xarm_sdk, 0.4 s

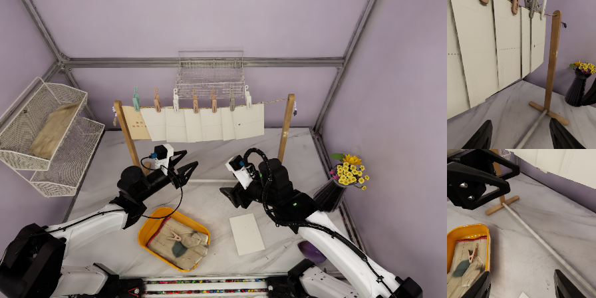R 256 -85 261, 54 69 -48, 78 -63 -2, 66. L 334 49 285, 63 -78 6, -78 -62 6, 60. Camera -119 -52 888, 63 -2 -77, -2 -100 1
right.set_servo_cartesian([255.6, -84.6, 261.0, -177.6, -61.2, 49.1])
right.set_gripper_position(600)
left.set_servo_cartesian([334.2, 48.8, 284.7, 47.7, -85.1, 81.1])
left.set_gripper_position(543)

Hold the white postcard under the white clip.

right.set_servo_cartesian([275.5, -158.9, 336.8, -171.0, -71.5, 47.1])
right.set_gripper_position(607)
left.set_servo_cartesian([353.4, -32.1, 285.3, 1.7, -67.2, 119.3])
left.set_gripper_position(546)
